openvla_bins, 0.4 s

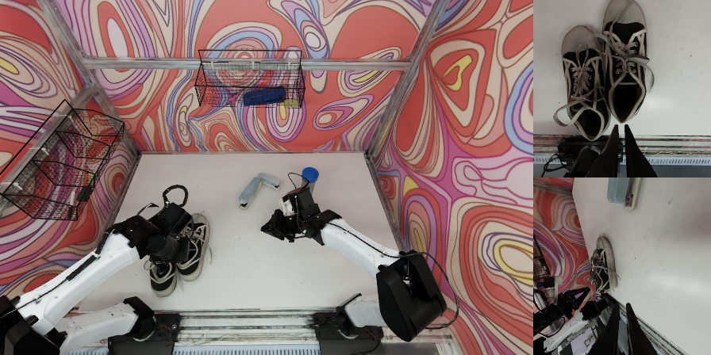R -4 171 805, -74 26 62, 63 59 50, 8. L -273 239 761, -1 45 89, 100 -4 3, 7. Camera 873, 0 -63 -78

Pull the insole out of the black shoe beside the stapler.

128 128 128 128 128 128 18 131 138 161 95 128 127 19
